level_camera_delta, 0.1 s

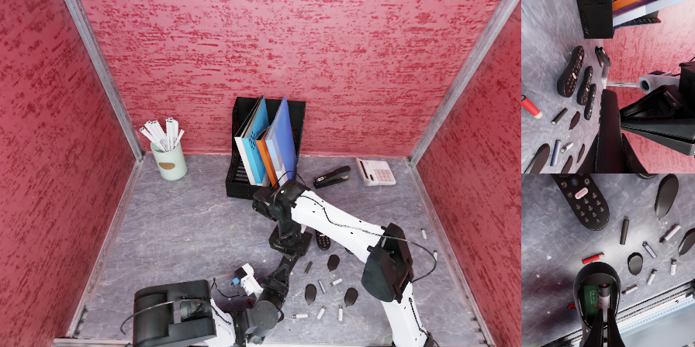R 100 778 352, 12 98 -15, 88 -18 -43, 3. L 78 790 315, 46 14 88, 7 -99 12, 20. Camera 910, 1 76 65, 100 -1 0

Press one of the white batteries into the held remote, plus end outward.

R498514500494500497499 L500510500500501499480
